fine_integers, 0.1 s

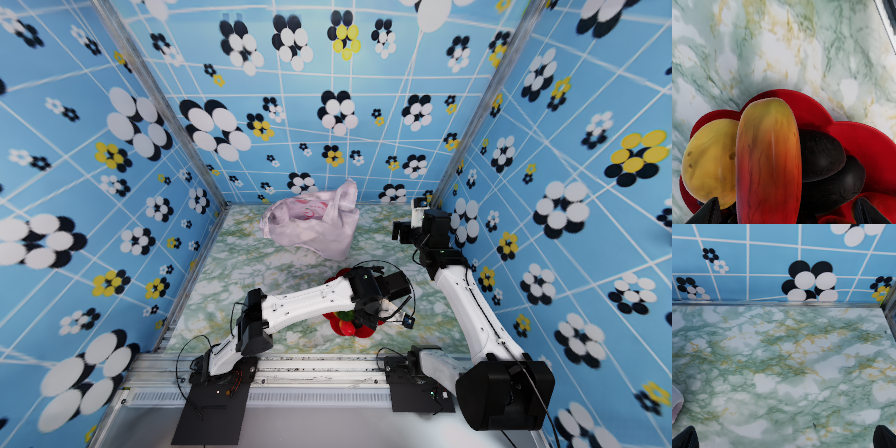R 396 -304 254, 86 1 -50, 1 -100 0, 92. L 150 -174 134, 12 -24 -96, -86 46 -22, 74. Camera -47 -53 799, 64 0 -77, 0 -100 0
39630,-30418,25417,-27195,-123,-15651,9220,15006,-17420,13415,15700,-26681,4181,7444

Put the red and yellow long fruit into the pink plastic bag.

39623,-30417,25405,-27218,-93,-15646,9220,15804,-19296,11225,14571,-25669,5098,7392
